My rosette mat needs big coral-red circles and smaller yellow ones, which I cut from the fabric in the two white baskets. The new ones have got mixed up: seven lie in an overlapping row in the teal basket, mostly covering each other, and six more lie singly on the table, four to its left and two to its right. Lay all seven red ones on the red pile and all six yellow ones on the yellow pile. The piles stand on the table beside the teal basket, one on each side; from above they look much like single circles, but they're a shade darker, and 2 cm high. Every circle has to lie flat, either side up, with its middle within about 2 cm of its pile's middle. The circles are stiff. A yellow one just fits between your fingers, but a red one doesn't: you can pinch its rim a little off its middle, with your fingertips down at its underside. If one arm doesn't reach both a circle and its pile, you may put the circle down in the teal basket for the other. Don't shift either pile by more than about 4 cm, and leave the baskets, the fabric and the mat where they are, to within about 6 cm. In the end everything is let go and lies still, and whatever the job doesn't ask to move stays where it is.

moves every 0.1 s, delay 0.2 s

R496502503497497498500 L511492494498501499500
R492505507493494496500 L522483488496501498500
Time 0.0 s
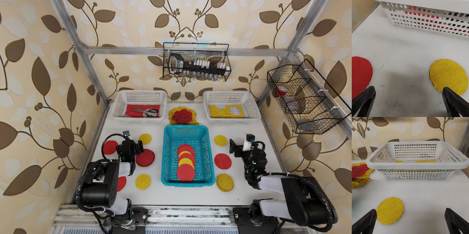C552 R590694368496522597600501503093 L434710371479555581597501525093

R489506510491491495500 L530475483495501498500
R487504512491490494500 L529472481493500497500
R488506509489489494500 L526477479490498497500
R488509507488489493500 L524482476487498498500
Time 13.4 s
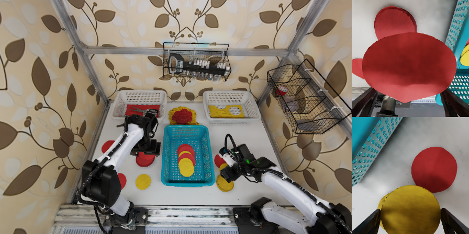C552 R567707328479593531581499559081 L464688340502600492600498501088

R502500487503510501500 L487544513496506500500
R503503492504509501500 L491542511497505500500
R502503497505508502500 L493538510498504500500
R502502501505507502500 L495532507498503500500
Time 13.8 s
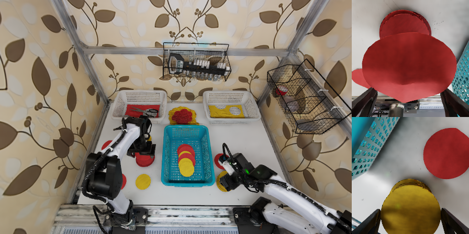C552 R566709319481594529583499555081 L458698343502599488600498498088

R500501505506506503500 L495530505
R498499508507505504500 L496528503
R497499509508504504500 L496525501
R497498510508503504500 L497525500497501501500
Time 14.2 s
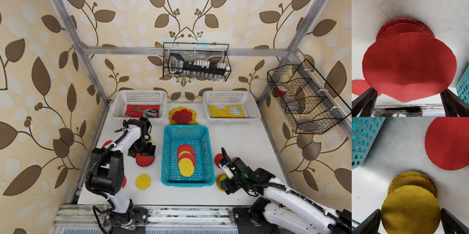C552 R568713316484595528585499552081 L458705345502599488600497496088

R496497511508503504500 L497523499497501501500
R497496511508503504500 L496521498497501501500
R497496511507503504500 L496521497497501501500
R497497511507502504500 L496520497497501501500
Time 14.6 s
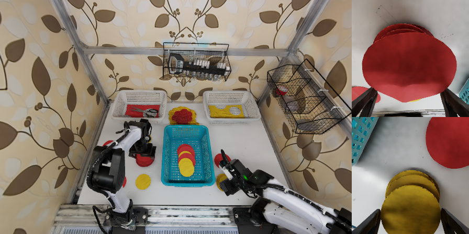C552 R568715316485595528586499551081 L458709346502599489600497496088

R496497511507502504500 L496520497497501501500
R497497511507502504500 L496519496496501501500
R497495511507502504500 L496517496496501501500
R497495510507502504500 L496516496496501501500
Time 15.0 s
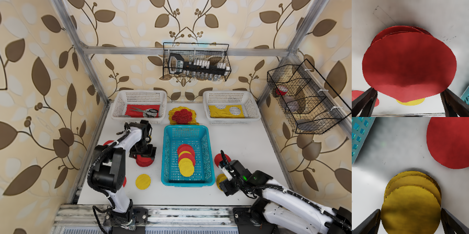C552 R568716316485594529586498551081 L458711346502599489600497496088

R498495509506502503500 L496515495496501501500
R499495509506502503500 L496514495496501502500
R499494509506502503500 L496514494496501502500
R499494509506502503500 L495514494496501502500
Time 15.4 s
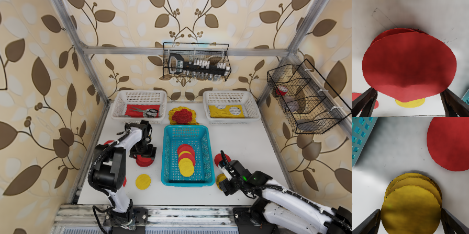C552 R567717316484594530586499551081 L458712347503599490600497496088

R499494507505502502500 L495514494496501501500
R499495506504501502500 L496511495496501501500
R499496505503501502500 L497506498
R499497503 L499501500
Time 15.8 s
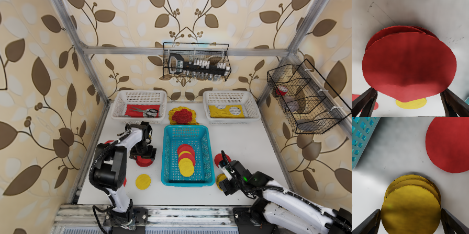C552 R567716317483593533586498551081 L457715346502599487600498496088

hold
hold
hold
R500500500500500500514 L500499500500500500514
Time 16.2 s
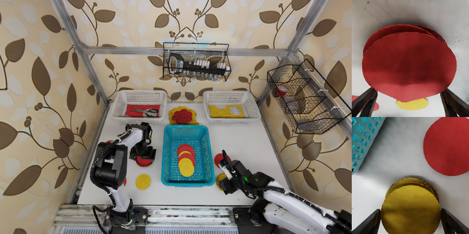C552 R567715318482592535587498550081 L457716345501599486600498495088

R500499500500500500513 L500499500500500500505
R500499500500500500508
R500498500 L500498500
R500493500 L500495500
